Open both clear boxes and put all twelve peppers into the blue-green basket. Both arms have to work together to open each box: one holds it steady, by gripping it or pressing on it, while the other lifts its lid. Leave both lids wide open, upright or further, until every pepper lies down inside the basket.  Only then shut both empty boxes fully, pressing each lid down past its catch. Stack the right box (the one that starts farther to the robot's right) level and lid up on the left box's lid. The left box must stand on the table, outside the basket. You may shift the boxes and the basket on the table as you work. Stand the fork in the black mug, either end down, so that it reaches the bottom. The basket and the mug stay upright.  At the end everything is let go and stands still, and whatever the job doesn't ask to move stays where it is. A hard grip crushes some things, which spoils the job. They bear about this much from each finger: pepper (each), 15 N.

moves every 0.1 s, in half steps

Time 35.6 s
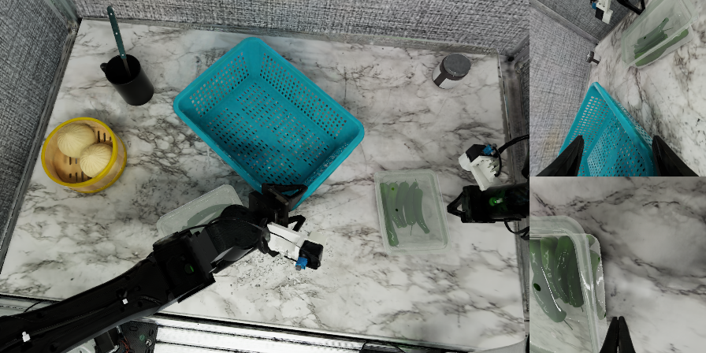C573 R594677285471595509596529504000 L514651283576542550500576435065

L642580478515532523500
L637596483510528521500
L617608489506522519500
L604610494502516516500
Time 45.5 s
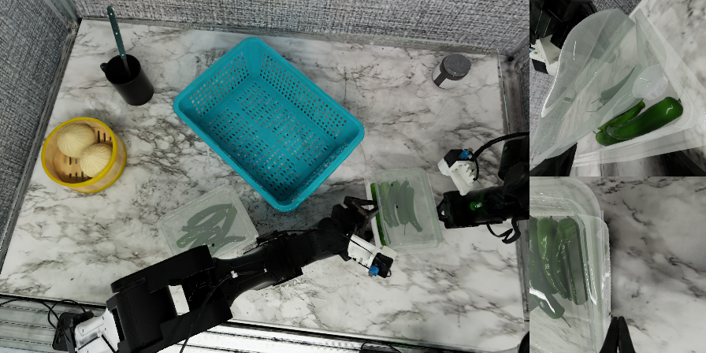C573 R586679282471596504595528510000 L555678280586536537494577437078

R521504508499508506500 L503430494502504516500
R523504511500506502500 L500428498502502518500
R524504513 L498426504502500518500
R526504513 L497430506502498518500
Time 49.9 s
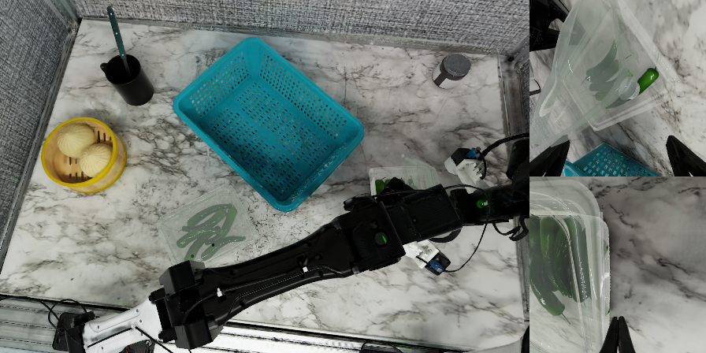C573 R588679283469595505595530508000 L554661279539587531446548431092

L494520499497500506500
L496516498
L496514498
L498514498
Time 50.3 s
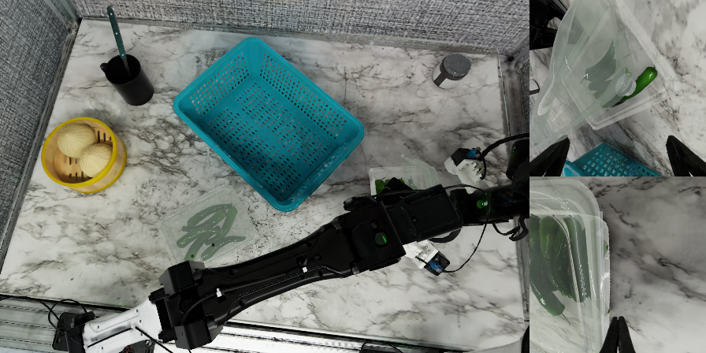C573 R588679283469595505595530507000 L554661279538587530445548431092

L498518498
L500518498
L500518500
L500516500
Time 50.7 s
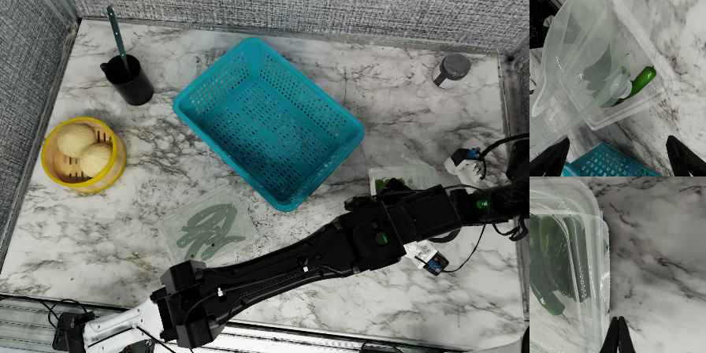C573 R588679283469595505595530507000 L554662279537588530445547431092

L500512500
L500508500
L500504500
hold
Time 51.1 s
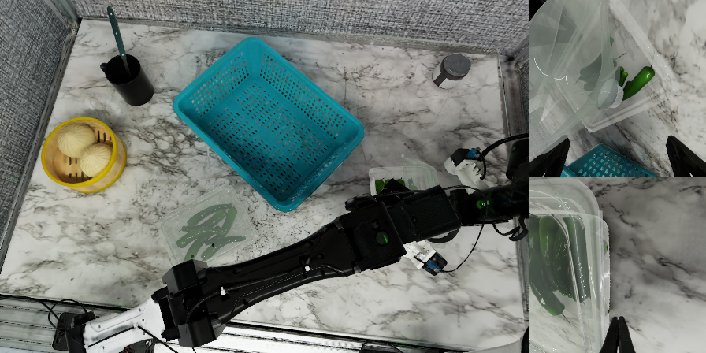C573 R588679283469595505595530507000 L554663279536588530444546431092

hold
hold
L523488506504500485460
L546476511507502473460
L554470512508504465460
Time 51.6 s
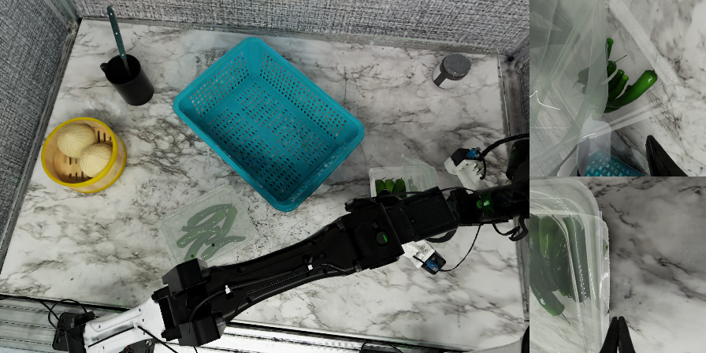C573 R588679283469595505595530507000 L556667280538587530445548431048

L558444512509506457460
L559428507509508453460
L561410507510508449477
L565400507512508446495
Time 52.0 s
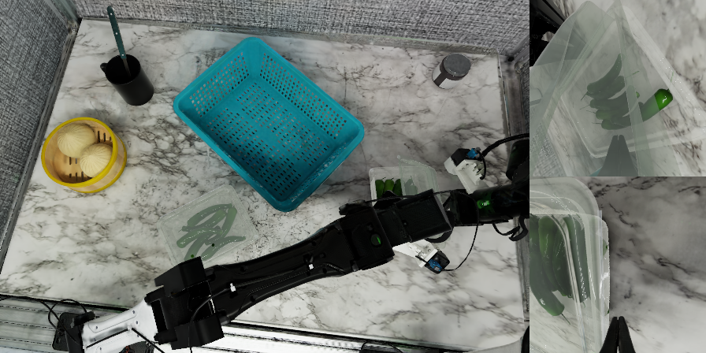C573 R589679283469595505595530507000 L561668281549581531450556433000

L565402505510508447500
R518494500498510496500 L569402502510508447500
R538488498497520492500 L570402498512510444500
R567462509498534486500 L568400494512510444500
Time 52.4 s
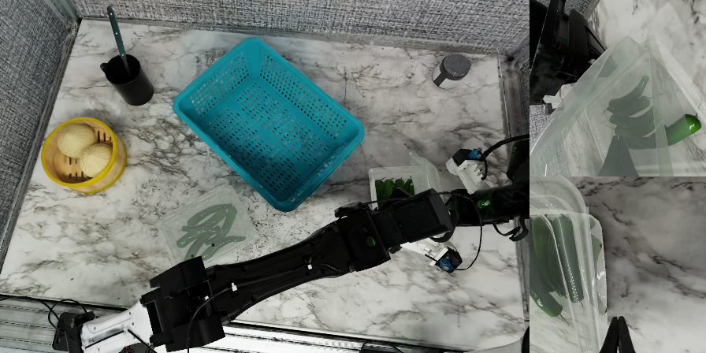C573 R590679282471596504596529503000 L569665282563570533459566437000

R593438522500544480500 L562400493510510447500
R605406541505552471500 L558392494510508447500
R602390549506554467500 L557392490510508445500
R590386552506554467500 L557400488510510445500
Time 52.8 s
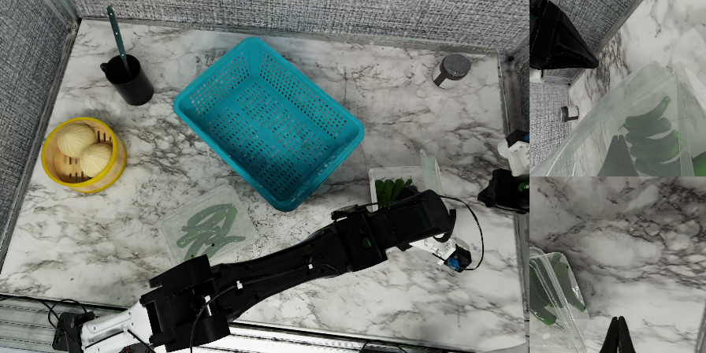C573 R605668289486598514597517483000 L575662283573559534469573440000

R583384557506554467500 L561404483510510445500
R575400560509548473500 L568412480508510445500
R565416561509542477500 L574430478508510447500
R546444549508532483500 L578470479505512455500
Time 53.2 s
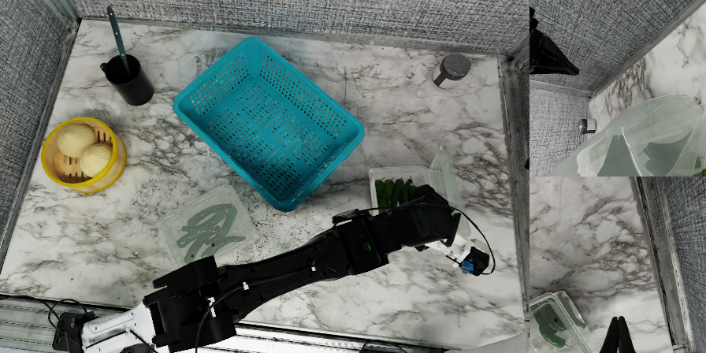C573 R619647301508596525592503460000 L585654282586539534485582445000

R533460543507522487500 L580500481504510461500
R517482524501514494500 L569504484503510470500
R511492513500508496500 L557492486503508473500
R507498507 L545474485503506475500
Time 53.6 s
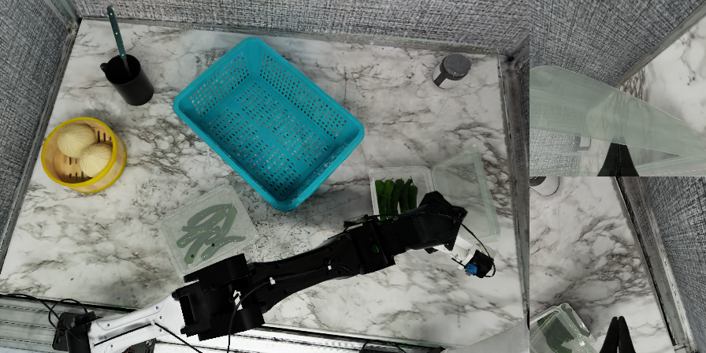C573 R621644305512596525589501454000 L594663282589532532490583446000

R505498506 L539462488502506478500
R505498509 L531462487502506480500
R505496511 L527472487500504484500
R505496509 L523482487500504486500
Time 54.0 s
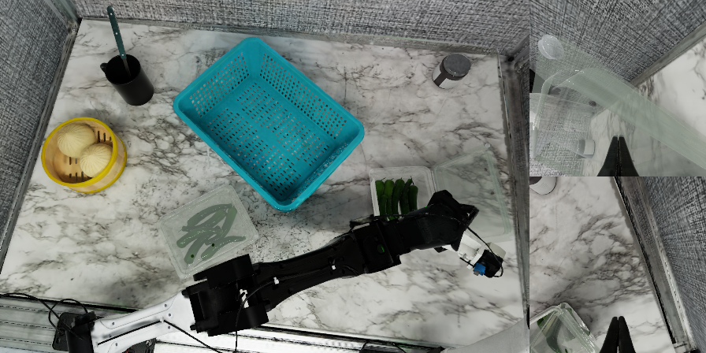C573 R621644305513596525588500453000 L598660282591525532495585447000

R503498508 L523484485500504486500
R502498504 L517486486499504490500
L513482487499504490500
L509478487499504492500
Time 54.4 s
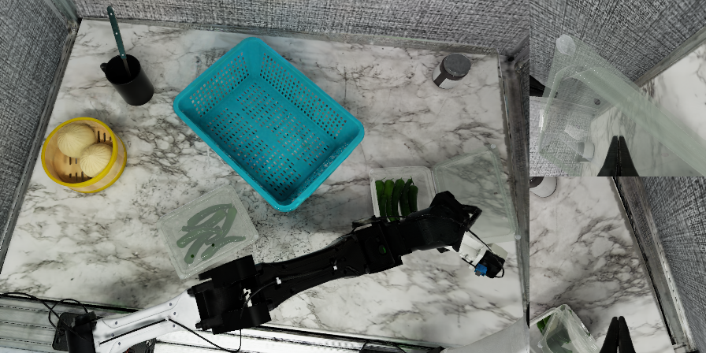C573 R621644305514596525588500453000 L599661282592524531496585447000

L509478487499504492500
L509480487499504492500
L509480487499504492500
L507484487499504494500
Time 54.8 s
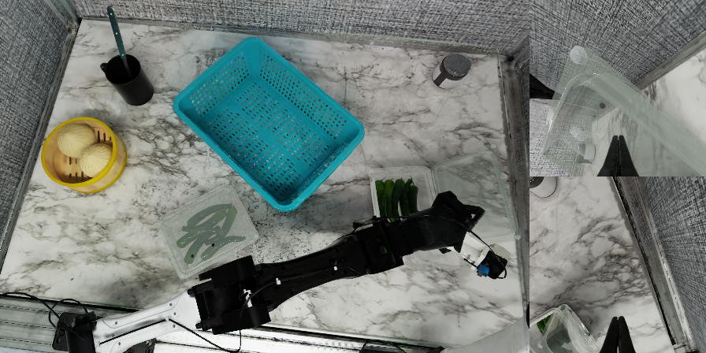C573 R621644305514596525588500453000 L600660281592523531497585447000

L505490491499502494500
L504492496
L502492500
hold
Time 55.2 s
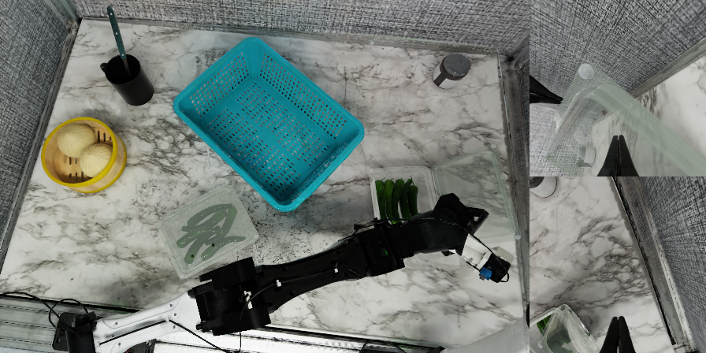C573 R621644305514596525588500453000 L600658280593521530498585447000

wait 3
L498504502
L498504502
hold
L498504502
L498504502
L498504502
L498504502
L498504502
L498504502
L498504500
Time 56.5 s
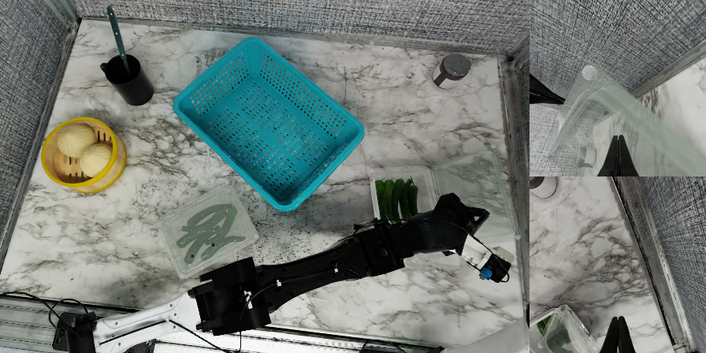C573 R621644305514596525588500453000 L601658280593520530499585447000

L498504500
hold
L500492502
L500490502
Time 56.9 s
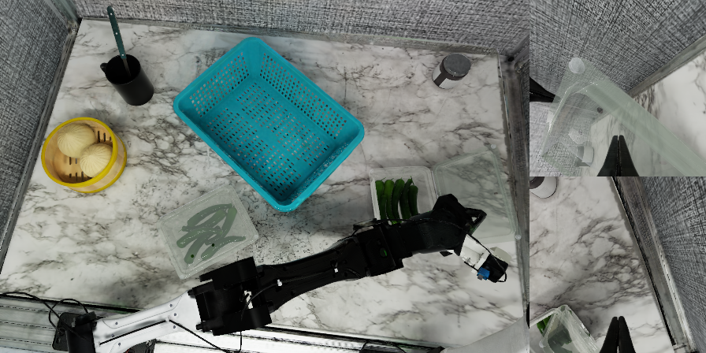C573 R621644305514596525588500453000 L600660280593521530498585447000

L500490502
L490488499500500502500
L480488498499500508500
L457486495496500515500
L443456494494498515500
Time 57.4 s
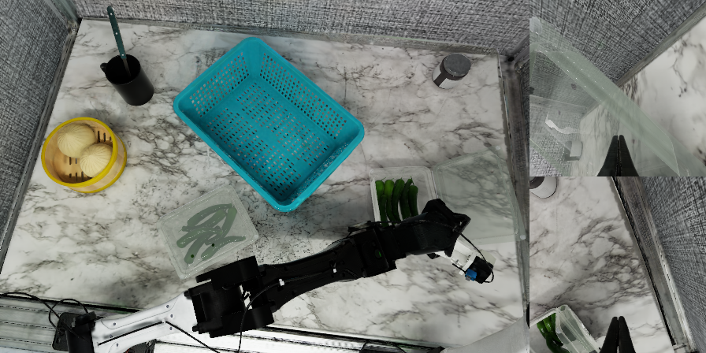C573 R621644305514596525588500453000 L596669278590532529489582444000

R477488496502496500500 L424422525493494511500
R457474493504492498500 L414402558492488505500
R413452478508484497500 L392412593491480505500
R377430461513478494500 L370434613487476510500
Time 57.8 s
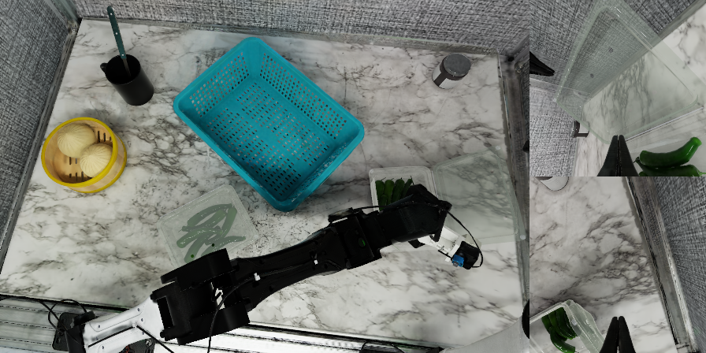C573 R616644306512596525590500457000 L585661284587537532488580441000

R355414442517474494500 L355454607481474514500
R352412436521474494500 L351460589479476514500
R357436427522474496500 L349460569475478515500
R360460421518476498500 L347458555475478513500
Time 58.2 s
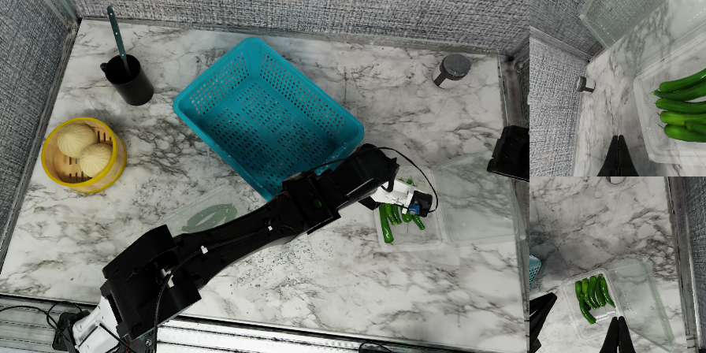C573 R588630295509592538597501476000 L557657304576549543492572431000

R362484417518478500540 L340462546471476511500
R364494419520478502540 L333470539469474512500
R367516424521480504540 L328478527463472510500
R368530432519482508540 L327482519461470510500
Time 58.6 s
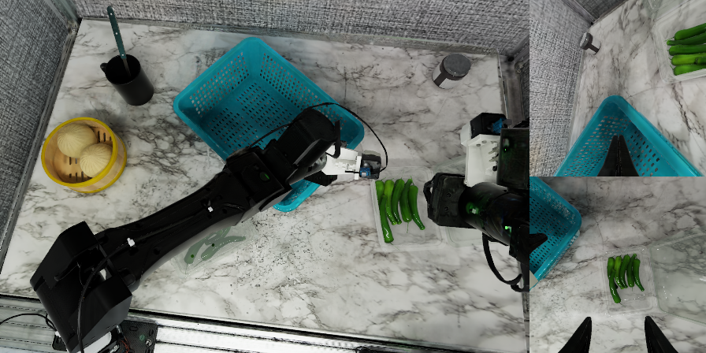C573 R562630281500589545600503495056 L531653314565559547501562421000

R365550447515482510533 L324486506455468509500
R363562459511484511513 L322490496451466508500
R360566475505486509500 L319492484442462506500
R358566486503488510500 L320494476436458505500
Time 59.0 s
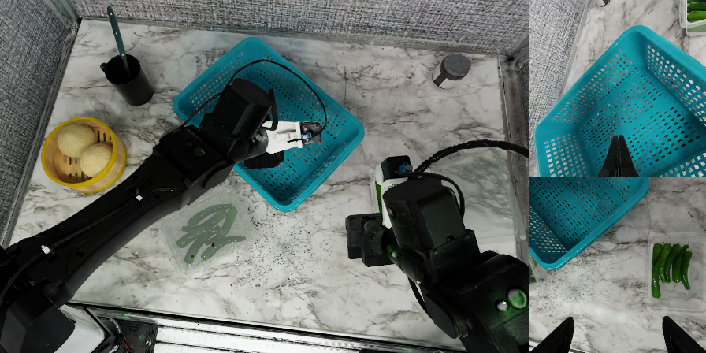C573 R537641272489589545599506513079 L502650318553571547518544412000

R356564494501488506500 L322496470432452502500
R354568494496488502500 L325498463428448500500
R354566488496486498500 L331506463429444498500
R353558484498486498500 L339506466431442496500
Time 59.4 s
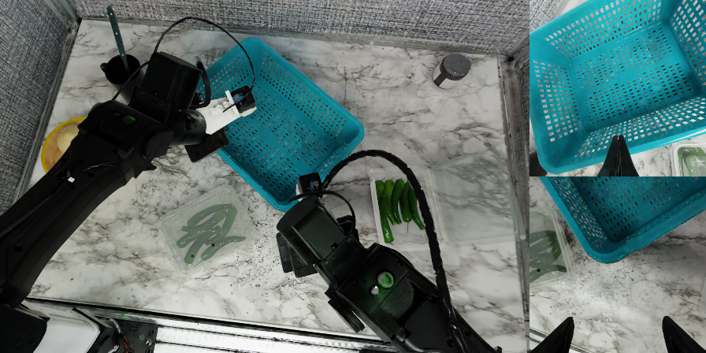C573 R515653269485591538597505525079 L477651319541583538542520411000

R349542481502482500500 L349524461433444495500
R348536475502480500500 L356540454435446497500
R362536467502480500500 L371566440435452497500
R375540462502480498500 L379588427434458499500
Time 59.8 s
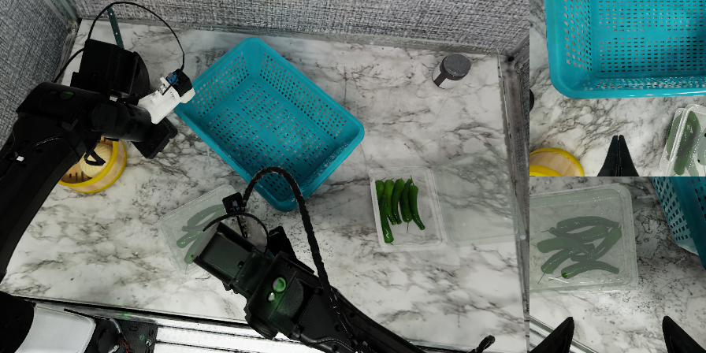C573 R487664262482593531591503541079 L448656317531592525571495430000

R408530466502484498500 L397606411434464499500
R431520474504488498500 L410608399437470499500
R467506490 L437582406449478498500
R488496501 L457556420459484496500
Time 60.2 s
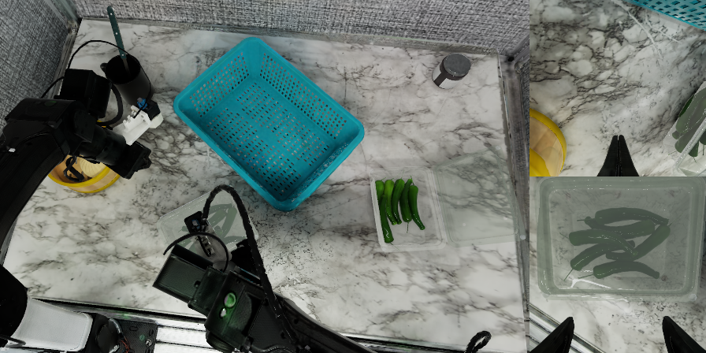C573 R475668256481594529587502549079 L433672306527596505582480447000

R501494508 L482528446473492495500
R503494508 L498514460481496494500
R505494508 L504506467485498496500
R505494508 L505504471485500496500
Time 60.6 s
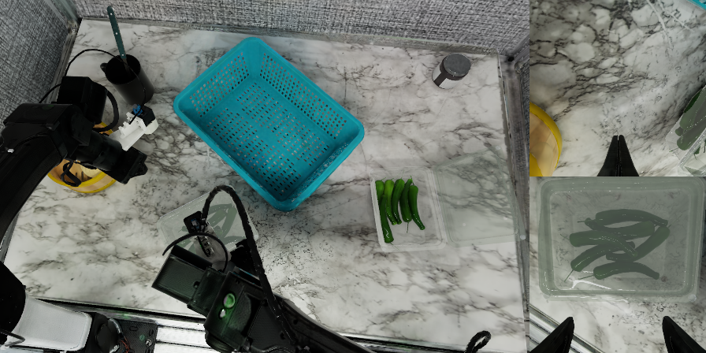C573 R475668257481594530587502549079 L431674304527596503584478450000

R503494506 L505502471487500495500
R502496504 L505502471487500495500
R502496504 L503502475487500495500
L502502480490500497500
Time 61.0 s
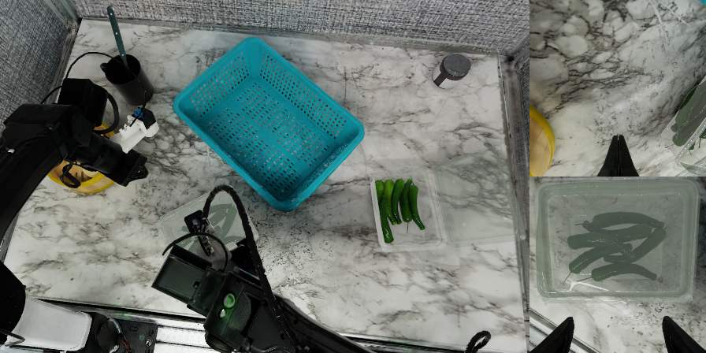C573 R475668257482593531588501548079 L432674302528596500583475451000

L501502488494500499500
L499500494
hold
hold
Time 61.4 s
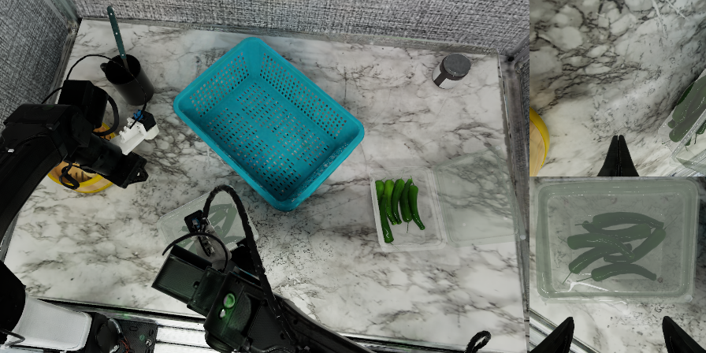C573 R475668257482593531588501548079 L432674301529596497583473452000

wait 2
R500514500498500496500
R498530500495498491500
R491532507495494491500
R483534514495492491500
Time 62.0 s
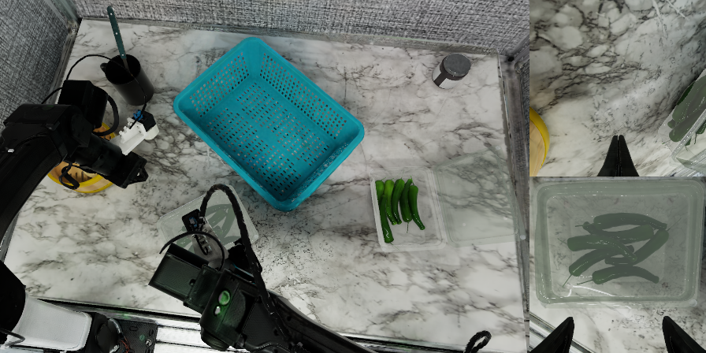C573 R474670258483594531588500548079 L432674301529596497583473452000

R488526517495484492500
R490518519495478494500
R493514523495474494500
R491516523495470494500
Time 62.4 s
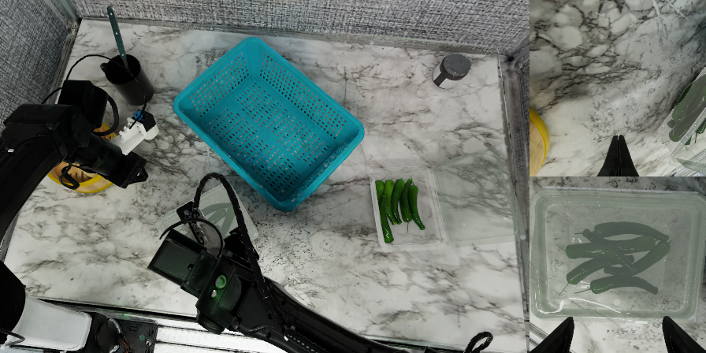C573 R473670262482594530584499554079 L432674301529596497583473452000

R489518523495466494500
R490520521493464495500
R489522523494464497500
R487522524494462497500
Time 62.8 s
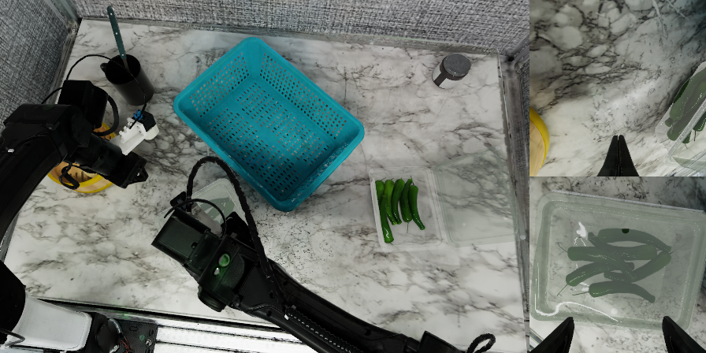C573 R472670267479594526576499565079 L432674301529596497583473452000

R485524524496462496500
R483524524495462494500
R480524522495462494500
R482524522493462495500
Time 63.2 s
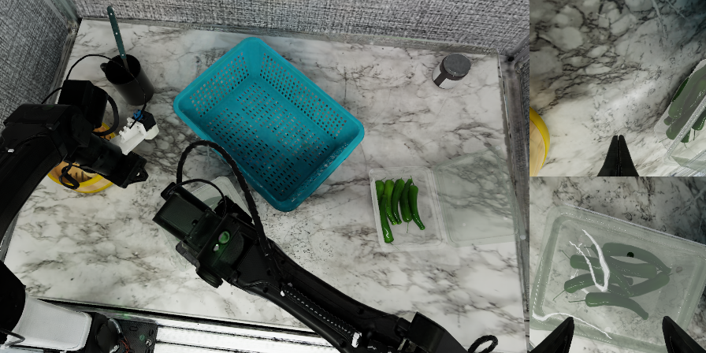C573 R469670273475594524566499575079 L432674301529596497583473452000

R484524520493468495500
R484524522494474497500
R495516509498480498500
R506508497500482498500
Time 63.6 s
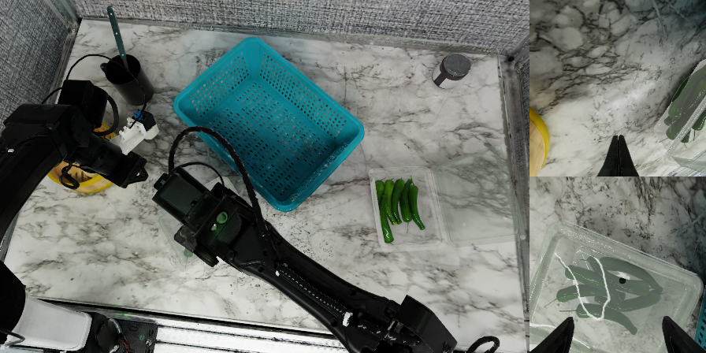C573 R467670278473594522558498581079 L432674301529596497583473452000

R510492497512480503500 L500502500
R512476503525478507500 L502504500
R524464497543470509500 L504508496498502500500
R528452497560464513500 L505512493
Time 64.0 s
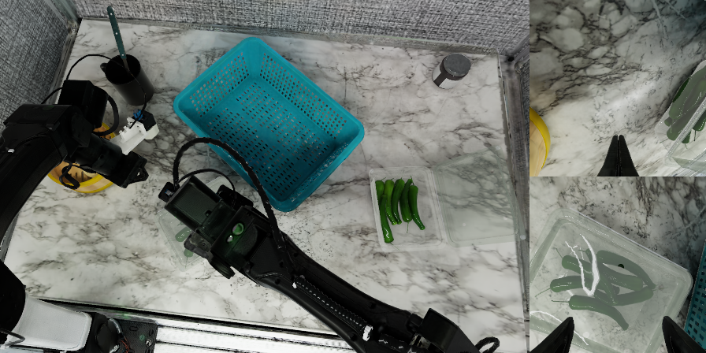C573 R472668277469590529550489586079 L432674301529596497583473451000

R519452494574458514500 L507514489496504500500
R504452496584454515500 L507516489494504501500
R483460492588454510486 L507514489494504501500
R477468491589456508486 L507514489
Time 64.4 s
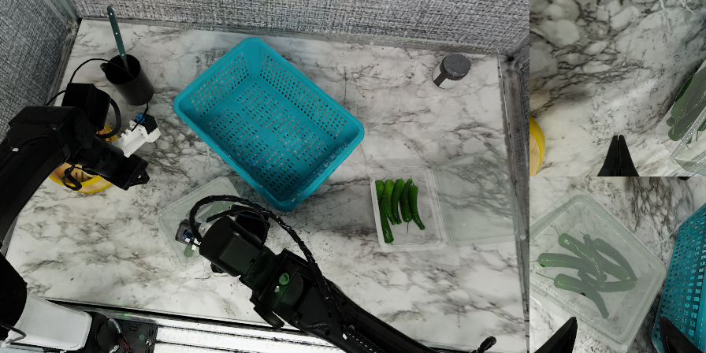C573 R478667274459576551532460586070 L432676300529596495583472452000

R475476491585462505492 L507510489
R479480488581466503500 L507508491
R476504485566470497500 L508504495
R479538478551474488500 L508502497
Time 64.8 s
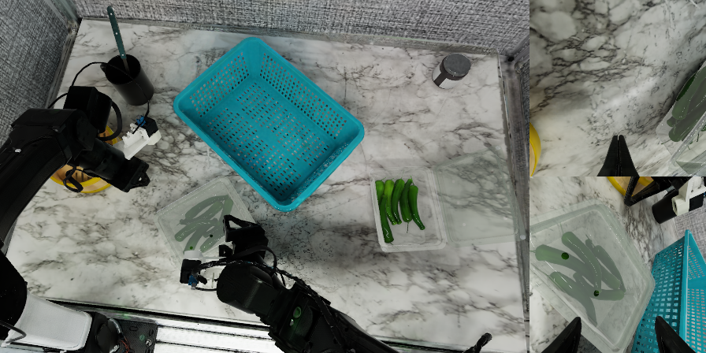C573 R476667271450555567518431570066 L432678299529595494583472452000

R478564480532480482500 L508500497
R480590484515484476500 L508500495
R496590482503488473500 L506500495
R510588479495490472500 L504500498
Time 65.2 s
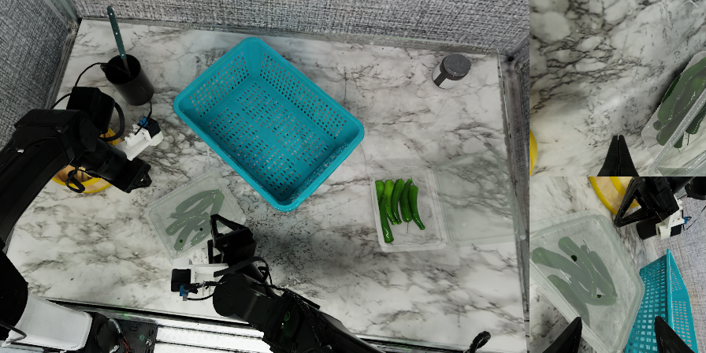C573 R471666273446542573518421559065 L433678298529595493582472451000

R519590474488490469500
R521590473487492469500
R521590471487492469500
R521590471487492469500
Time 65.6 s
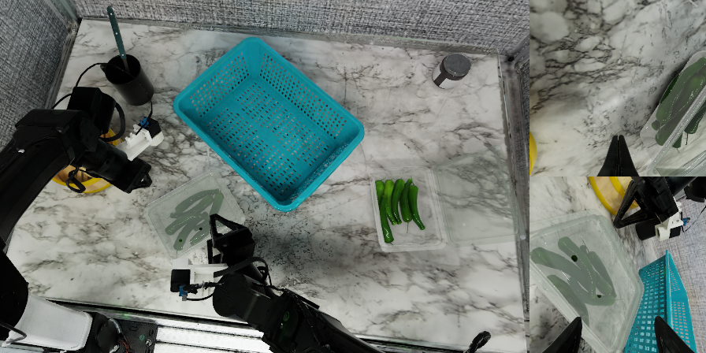C573 R470666273446542573518421558065 L433678298529595493582472451000

R521590471487492469500
R521590473487490469500
R521590473487490471500
R521578471487490473500
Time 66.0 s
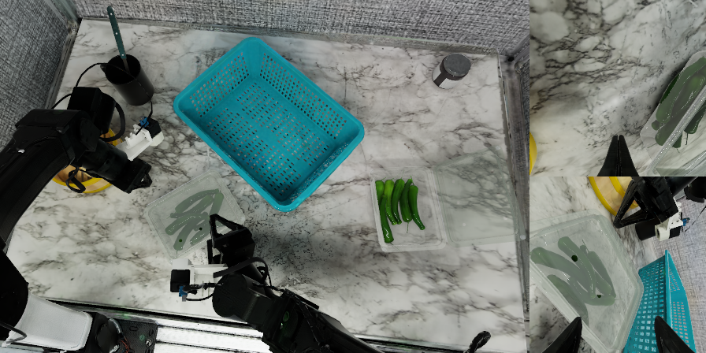C573 R470666273446542573518420558065 L433678298529595493582472451000

R523566467487490475500
R535560452487488475500
R545550439487488477500
R558556425485488477500 L503500488496502500500
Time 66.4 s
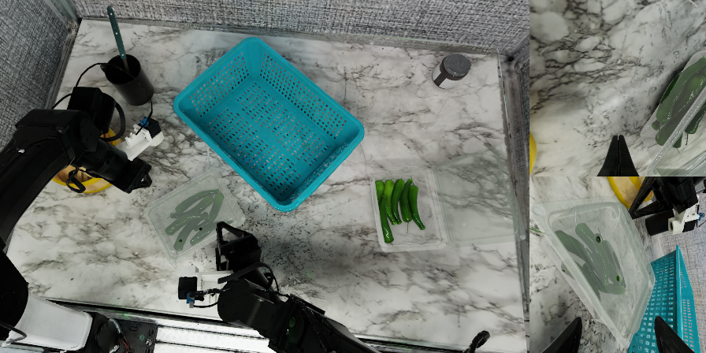C573 R475671268448549570510422561065 L433678298529595493582472451000

R552536428489490487500 L507502475
R551532432491494491500 L511502458494506501500
R553540438491498489500 L512500448494506501500
R560550441490500487500 L511494453498506500500
